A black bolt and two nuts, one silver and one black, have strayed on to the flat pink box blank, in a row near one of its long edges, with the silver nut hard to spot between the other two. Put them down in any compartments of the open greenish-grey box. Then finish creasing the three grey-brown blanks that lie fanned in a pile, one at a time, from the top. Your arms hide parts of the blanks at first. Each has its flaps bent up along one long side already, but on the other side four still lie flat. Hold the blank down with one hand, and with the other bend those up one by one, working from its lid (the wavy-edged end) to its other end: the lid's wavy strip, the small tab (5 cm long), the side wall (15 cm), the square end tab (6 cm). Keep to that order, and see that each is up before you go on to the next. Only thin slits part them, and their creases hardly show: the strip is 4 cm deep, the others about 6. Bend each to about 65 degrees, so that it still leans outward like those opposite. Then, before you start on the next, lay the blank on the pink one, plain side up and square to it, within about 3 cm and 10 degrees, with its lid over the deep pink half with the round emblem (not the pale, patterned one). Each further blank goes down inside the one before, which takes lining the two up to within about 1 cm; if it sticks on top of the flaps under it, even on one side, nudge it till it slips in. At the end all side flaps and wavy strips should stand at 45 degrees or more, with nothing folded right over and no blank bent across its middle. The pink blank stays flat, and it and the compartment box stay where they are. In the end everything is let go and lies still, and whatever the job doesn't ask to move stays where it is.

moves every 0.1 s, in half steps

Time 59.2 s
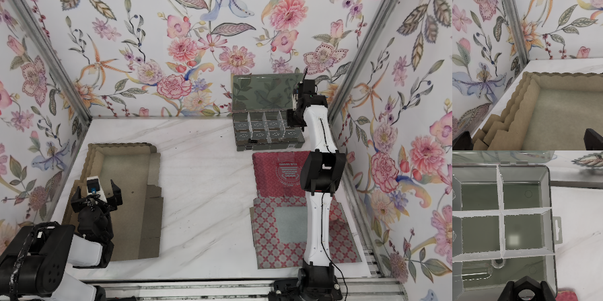C552 R578694439507587548599490504023 L399689358458508590589520540095

R490524498493490506500
R488522497495492507500
R488522497493492506500
R490526493492492508500
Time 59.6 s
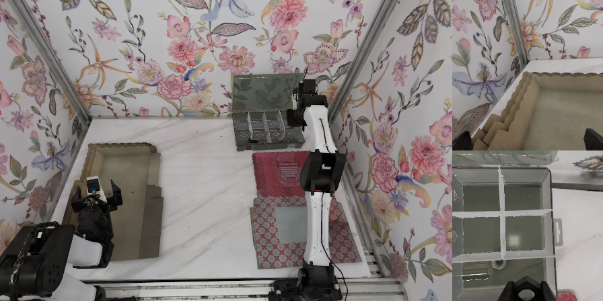C552 R577694439505587548599491506023 L399689358458508590589520540095

R492524494493494506500
R494518493494496504500
R498512495
R502512496
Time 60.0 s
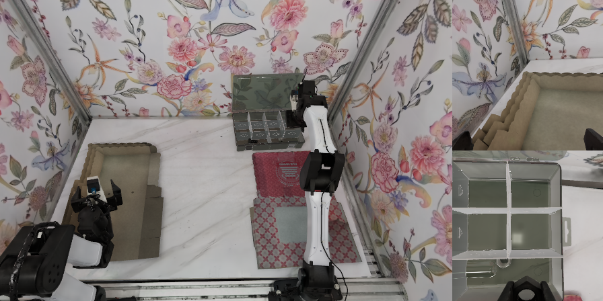C552 R576696439502588547599493509023 L399689358458508590589520540095

R503510497
R503504499
hold
hold
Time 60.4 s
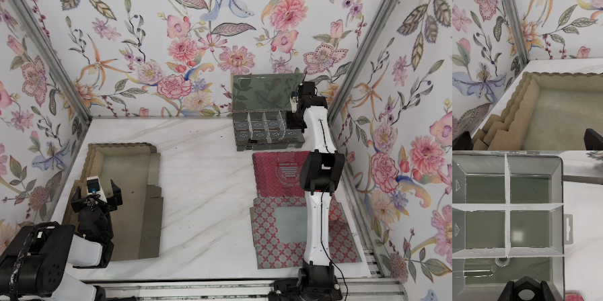C552 R576697438502589545599494509023 L399689358458508590589520540095

R499496502
R499496502
R499496502
R499496502
R499496502
R499496502
R501496503
R507526503
R516554503
R522572501
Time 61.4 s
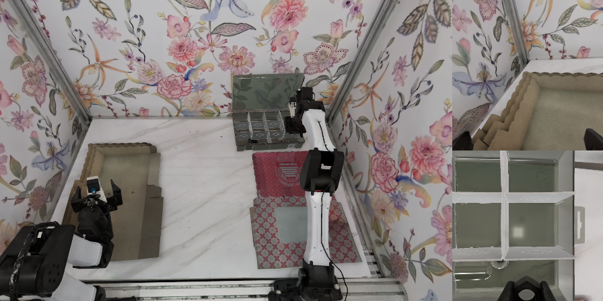C552 R577708436502592540599494509023 L399689358458508590589520540095

R520552509510500498500
R515522526521500496500
R509514526521500496500
R505498518516500498500
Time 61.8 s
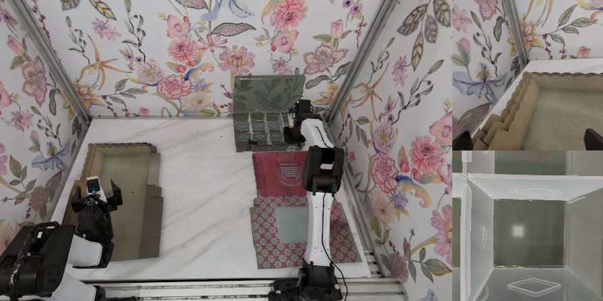C552 R578718436502591542600494508023 L399689358458508590589520540095

R503492512512498498500
R503492512510498498514
R503494508508498497508
R503494503
